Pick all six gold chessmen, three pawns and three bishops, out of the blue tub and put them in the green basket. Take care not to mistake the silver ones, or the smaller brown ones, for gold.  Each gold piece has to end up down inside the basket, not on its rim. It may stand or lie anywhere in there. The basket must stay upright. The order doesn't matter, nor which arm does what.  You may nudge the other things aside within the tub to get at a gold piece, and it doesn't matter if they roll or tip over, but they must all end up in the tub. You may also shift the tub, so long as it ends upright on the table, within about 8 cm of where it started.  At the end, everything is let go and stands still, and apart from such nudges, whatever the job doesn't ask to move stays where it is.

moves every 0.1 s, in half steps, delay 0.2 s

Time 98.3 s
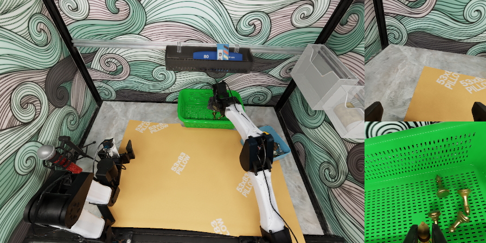C551 R550676424504570571597513482017 L431673361492513599599491509094

R482576515496496499490
R483576512496496499490
R483568512
R485556512498496500490
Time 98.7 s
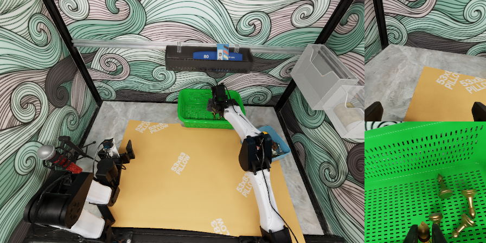C551 R550681425504571571598513482017 L431673361492513599599491509094

R483548512
R483550512
R484550514500496500490
R485548512
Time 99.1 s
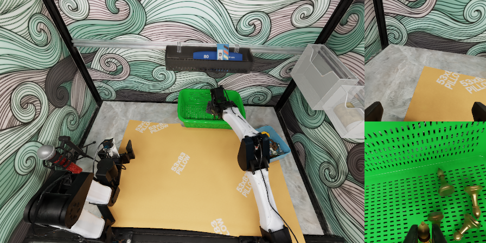C551 R550685425504572569598512482017 L431673361492513599599491509094

R485546510
R487540508
R487532508
R485532508
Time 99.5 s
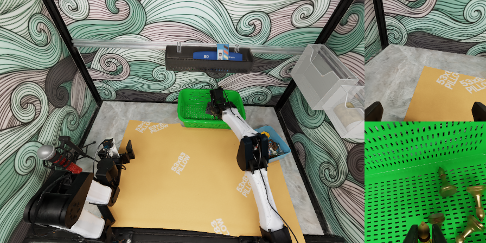C551 R550687425504572569598512482017 L431673361492513599599491509094

R487530508
R489520506
R488504504
R492490503
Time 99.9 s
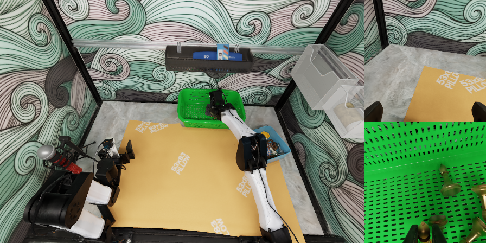C551 R549692426504573568598511483017 L431673361492513599599491509094

R494490501
R498492500
R502494500
R502494500
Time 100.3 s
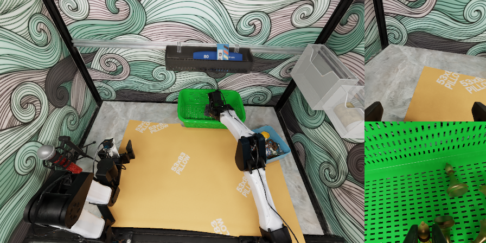C551 R548692426502572569598512484017 L431673361492513599599491509094

R502494500
R502494500
R502496500
R502496498
R504498497
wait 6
R502496500
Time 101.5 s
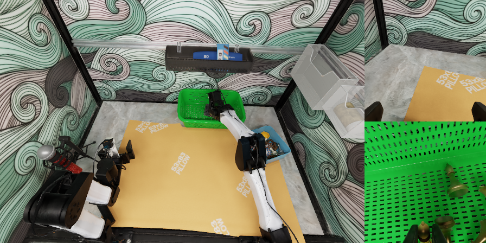C551 R548692426502572569598512484016 L431673361492513599599491509094

R502492502
R502492502
R500492502
R500492500500500500514
R500492500500500500514
R500492502500500500512
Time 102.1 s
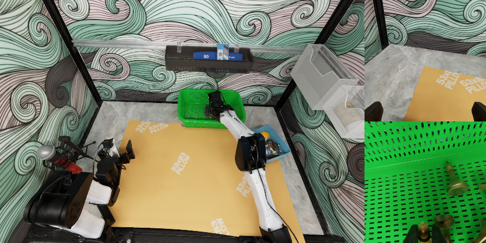C551 R548693426503573569598512484017 L431673361492513599599491509094

R498492502
R498494502
R500504500
R501462494502500502500
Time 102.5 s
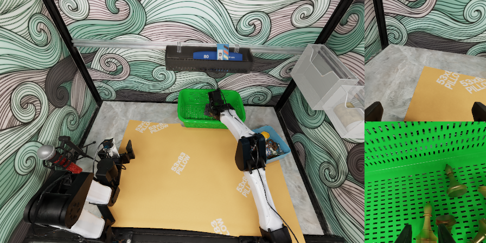C551 R548691426502572569598512484029 L431673361492513599599491509094

R501414490508500503500
R500370484513502504500
R502340482517502504500
R522370467508512503500
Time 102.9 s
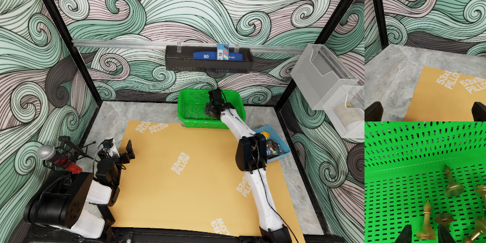C551 R548686426502572569598512484029 L431673361492513599599491509094

R540416450498520500500
R549462443488526500500
R562504435479530497500
R568526434475534497500
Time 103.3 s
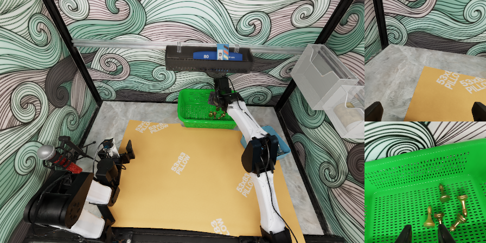C551 R550663421503567575597516482029 L431673361492513599599491509094

R570534436475534497500
R578528437477538497500
R582520433477540497500
R574514438479536497500
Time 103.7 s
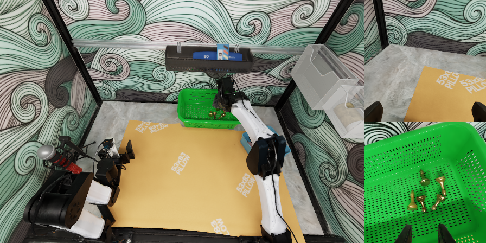C551 R557664413513574566594512468029 L431673361492513599599491509094

R576514433479538497500
R579520427477538495500
R573522430477536495500
R575522427477536495500
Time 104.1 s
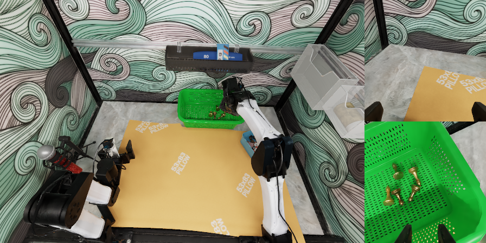C551 R567665405523579556588508453029 L431673361492513599599491509094

R577520425475538495500
R573520428477536495500
R575518425475536493500
R576518421475538493500
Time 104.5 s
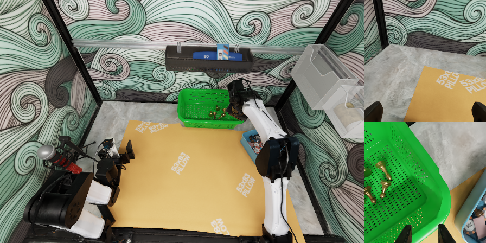C551 R576667396531584544579503439029 L431673361492513599599491509094

R571516424475534493500
R574516419475536493500
R575516415473536494500
R570516420475534493500
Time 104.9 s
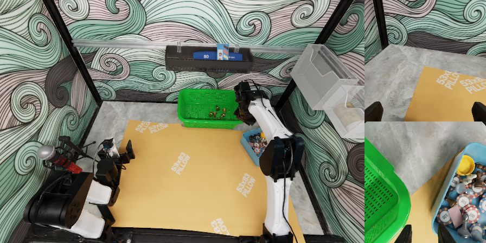C551 R585668389536588532570497429029 L431673361492513599599491509094

R572514418473536494500
R571516416473536492500
R566514419473534492500
R569516416471534492500
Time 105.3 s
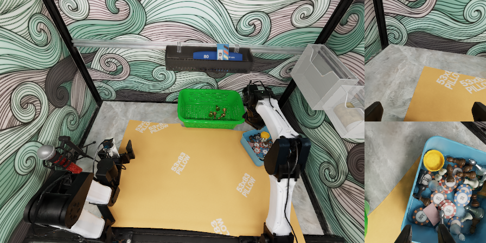C551 R596670380541590516556489418029 L431673361492513599599491509094

R569518412469534492500
R564520417471532492500
R562536417467534492500
R556550420465534495500
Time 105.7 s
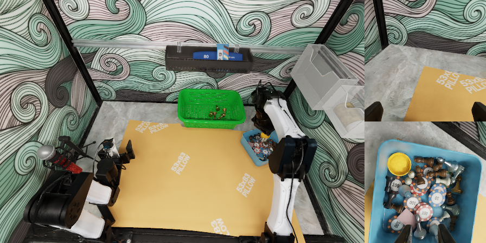C551 R605671371542591501542482411029 L431673361492513599599491509094

R547554427467530494500
R534570437465526495500
R521576447467522494500
R514576456469518496500
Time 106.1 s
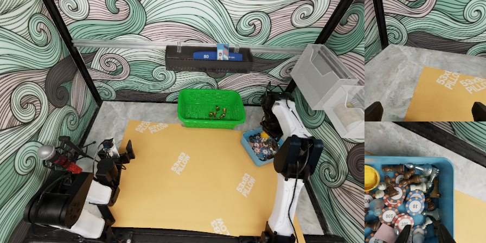C551 R613673364542590489528475407029 L431673361492513599599491509094

R513568458471514496500
R515558462473512496500
R513552464475512495500
R511550464477510495500
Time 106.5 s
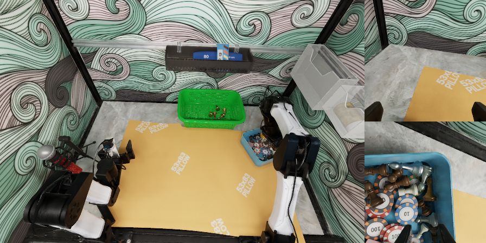C551 R614679361541589480522470407029 L431673361492513599599491509094

R511548464477510495500
R511546464477510497500
R512548468477510497500
R512544468477508497500
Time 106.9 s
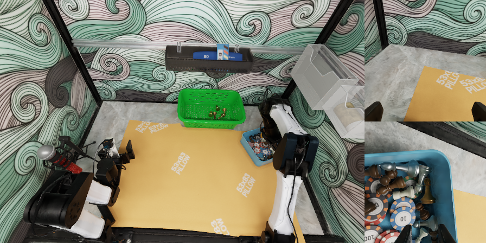C551 R615683360540588476518467407029 L431673361492513599599491509094

R508538471479504497500
R506530473481504496500
R506526473481502496500
R506526473481502496500
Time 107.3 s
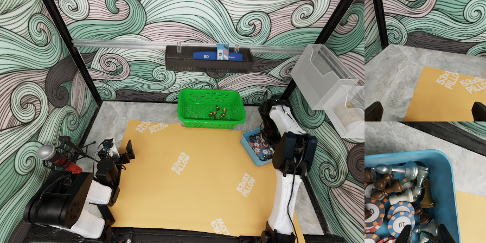C551 R616685359540588474515466407029 L431673361492513599599491509094

R506526473481502496500
R506524473481502496500
R505518477486502498500
R504506485492500499500
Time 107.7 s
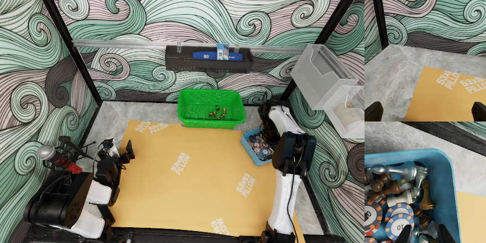C551 R616687358540587471515463408029 L431673361492513599599491509094

R503496492
R500494498
R500494500
R498496500
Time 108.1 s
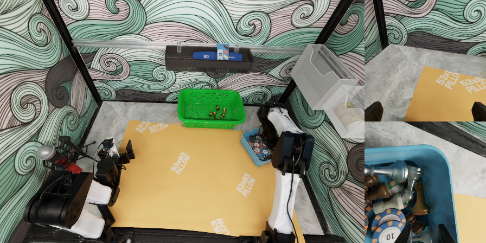C551 R617689356540585466514458410029 L431673361492513599599491509094

R498496502
R498496502
R499494504
R499494504
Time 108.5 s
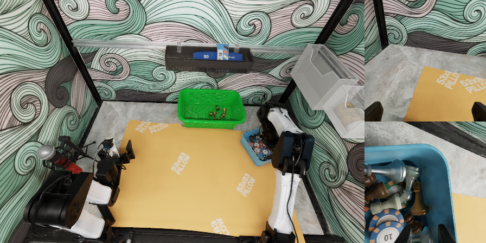C551 R617689356540585466514457411029 L431673361492513599599491509094

R499496504
R499496504
R499494504
R498496502
R500496502
R500496502
R498496502
R498496502
R502496502502496512500
R504498501503490524500
R506510501503490522500
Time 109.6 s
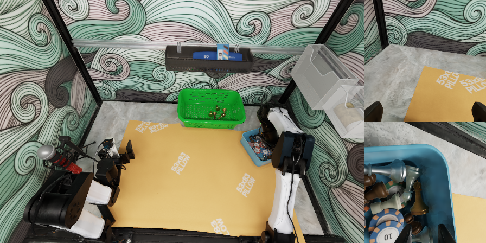C551 R617689356540585466514457411029 L431673361492513599599491509094

R506520499502494516500
R500534498501496510500
R496540501501498508500
R496536503503500506500
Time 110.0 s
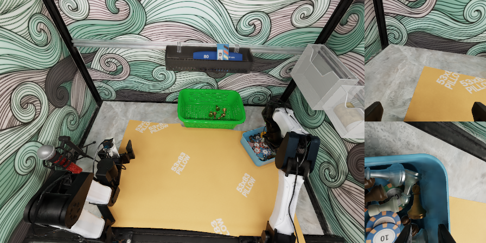C551 R618689355535588467521459411029 L431673361492513599599491509094

R501528504
R502526502
R502526502
R502522500
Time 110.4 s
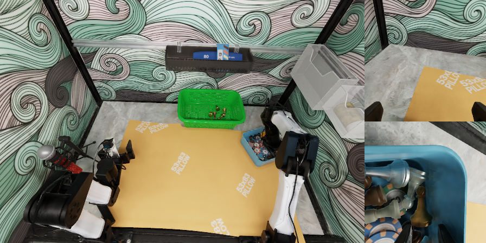C551 R618694354535588468522459412029 L431673361492513599599491509094

R502520500
R502520498
R502514498
R502510498
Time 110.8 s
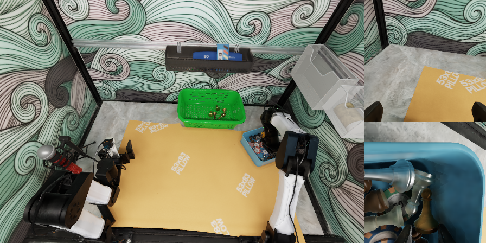C551 R618697354535588468523459411029 L431673361492513599599491509094

R502506498
R502506498
R500506498
R500506498
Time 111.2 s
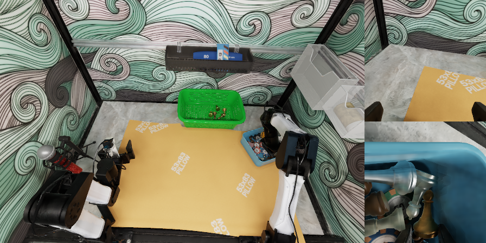C551 R618698354534589469523460411029 L431673361492513599599491509094

R500504498
R500504498
hold
hold
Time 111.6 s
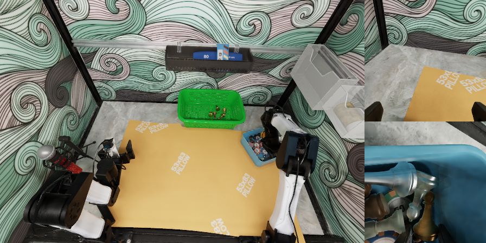C551 R619698354533589469522461411029 L431673361492513599599491509094

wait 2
R500502498498500500471
R500502498498500500471
R500502498498500500477
R498502498498498500477
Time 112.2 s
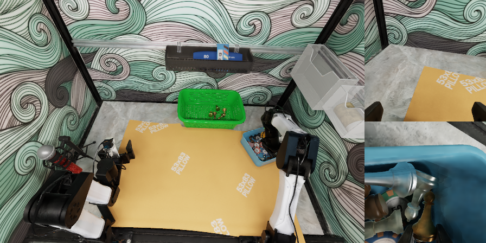C551 R619698354533589469522461411024 L431673361492513599599491509094

R498502498498498500477
R498478498
R498456500
R497428504504500497490
R495406509508500497490
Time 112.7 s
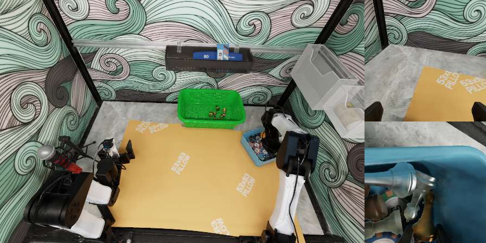C551 R619698354533589468523460411024 L431673361492513599599491509094

R490390513515500494490
R488374518521500491490
R489404512517502492490
R489440508511500494490
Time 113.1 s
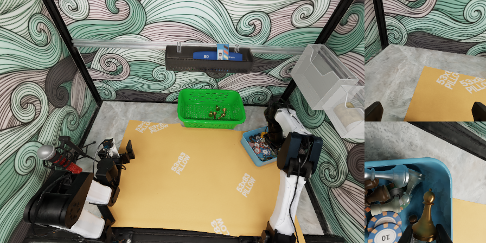C551 R619687355533590471522463410024 L431673361492513599599491509094

R492474499
R494488501
R496490503
R497490504
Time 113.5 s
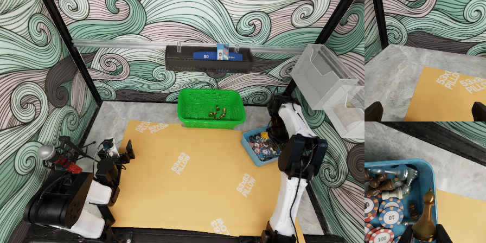C551 R618678356535591476522467408024 L431673361492513599599491509094

R497490504
R497490504
R501490504
R502492502
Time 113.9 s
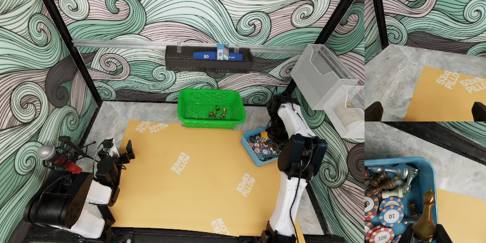C551 R617678356535591476522467408024 L431673361492513599599491509094

R504492501
R504494501
R502498502
hold
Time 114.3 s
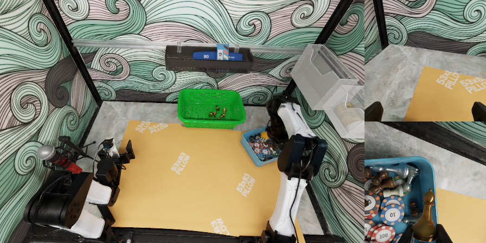C551 R617677357536590477521468408024 L431673361492513599599491509094

hold
R483492524508490499490
R466482547514478498490
R459480556516474498490
R452476567520468499490
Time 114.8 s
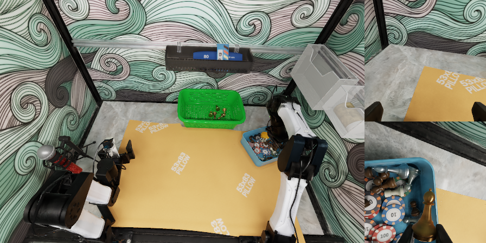C551 R617676357537590478522469408024 L431673361492513599599491509094

R453474571520466499490
R462476566518468500490
R459476572520466499490
R455480575520464497490
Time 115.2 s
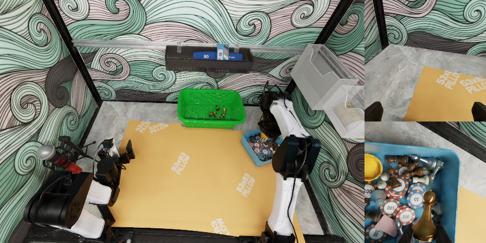C551 R609672366539592492535477409024 L431673361492513599599491509094

R459486568518468498490
R455488573518466498490
R452488579518464498490
R459494574516466498490
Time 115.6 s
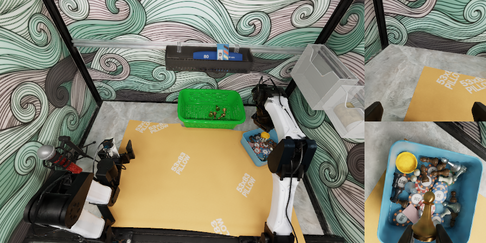C551 R601666374540591507549485414024 L431673361492513599599491509094

R454502581516464498490
R451516583514462498490
R454522579512466498490
R447528586514464498490
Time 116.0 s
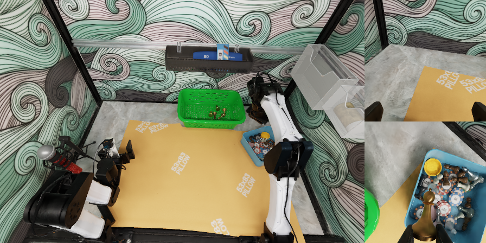C551 R595659382539589523562493422024 L431673361492513599599491509094

R442532593516460498490
R447536588514464500490
R442544593516462500490
R438550597516460502490
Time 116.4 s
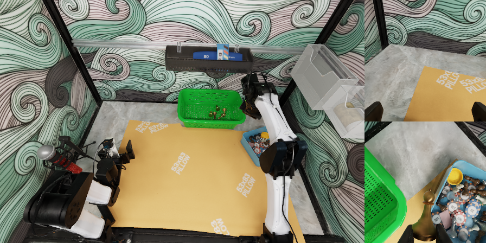C551 R588658391537586535573496432024 L431673361492513599599491509094

R440552593516462502490
R434560594514460502490
R430566596516458502490
R436566591514460502490
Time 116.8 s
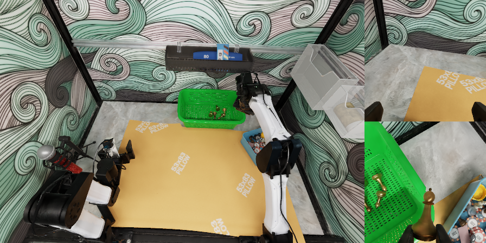C551 R582659400532582547583500444024 L431673361492513599599491509094

R432566594516458502490
R430566596516458502490
R432562594518460502490
R437574585514464502490
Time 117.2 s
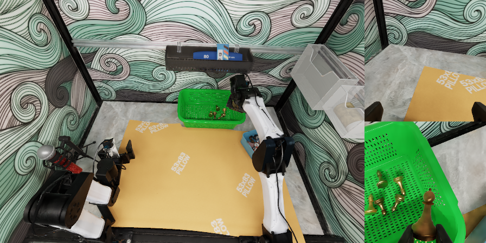C551 R574665409524579556591502458024 L431673361492513599599491509094

R444582578512466502490
R451586573511470505490
R462574560511476505490
R468570547507482505490
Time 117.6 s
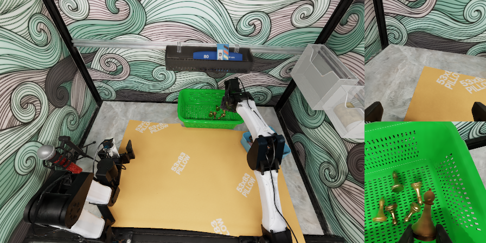C551 R568674418517577561596502471024 L431673361492513599599491509094

R475564538507486505490
R478570533504488503490
R480576529503490504490
R483578524499492504490
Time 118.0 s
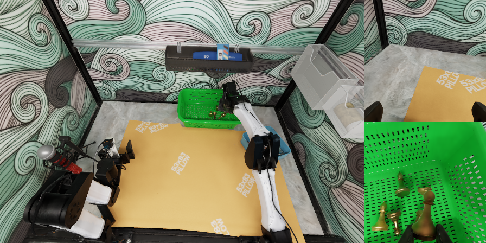C551 R566679422514576563597502476024 L431673361492513599599491509094

R483576522499492504490
R483570520499492504490
R483558522501492504490
R483550524503492506490
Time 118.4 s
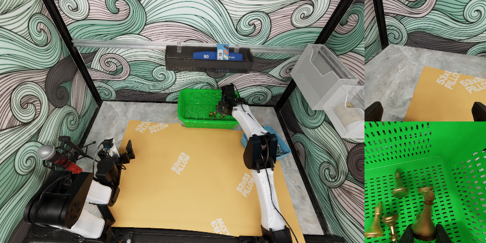C551 R566685422514577562597501477024 L431673361492513599599491509094

R483550524503492506490
R485548520503492506490
R485544520505492505490
R485540520505492505490
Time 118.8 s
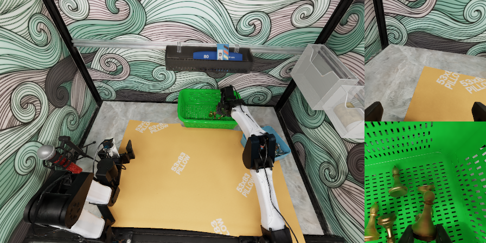C551 R566688423514578561597501477024 L431673361492513599599491509094

R484540518503492504490
R484534518503492504490
R484534518503492504490
R486530518503492504490
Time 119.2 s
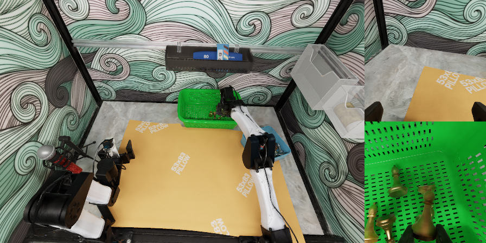C551 R566689423513578561597501477024 L431673361492513599599491509094

R490520513504494503490
R493504511504496503490
R499504504
R502502500
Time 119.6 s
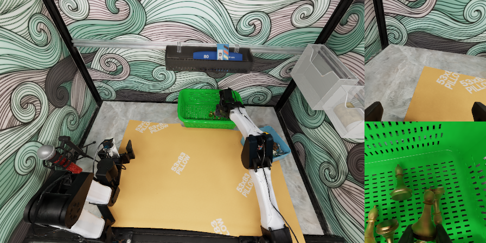C551 R564693425510577563598503480024 L431673361492513599599491509094

R504504497
R504504497
R504504497
R504504497
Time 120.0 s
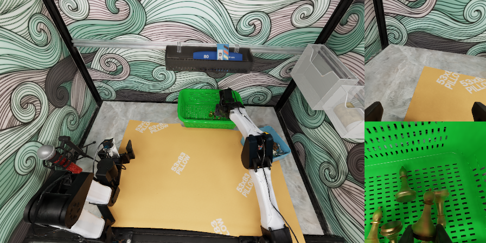C551 R564693426509577564598504481024 L431673361492513599599491509094

R504502497
R504504497
R502504498
R501502496
R500502498
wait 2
R502496500
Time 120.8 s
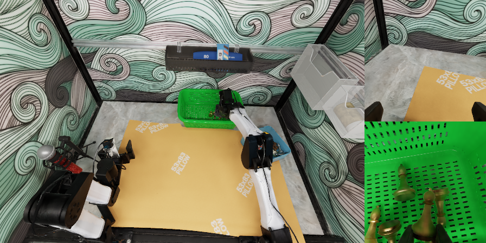C551 R564694425509577563598504481024 L431673361492513599599491509094

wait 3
R500496500500502498514
R500496500500502498512
R502496500500502500510
hold
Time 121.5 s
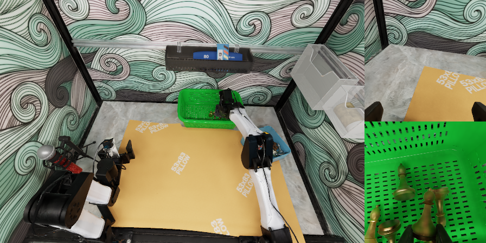C551 R564693425509577563598504481030 L431673361492513599599491509094

hold
hold
R499458496504494499500
R499412492508488497500
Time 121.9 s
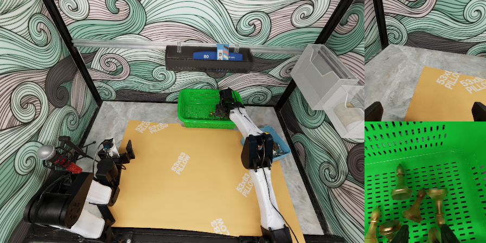C551 R564693425509577563598504481035 L431673361492513599599491509094

R504376469510480497485
R506338451512474496485
R503348463516478500492
R512370466518480502500
R519420449510482501500
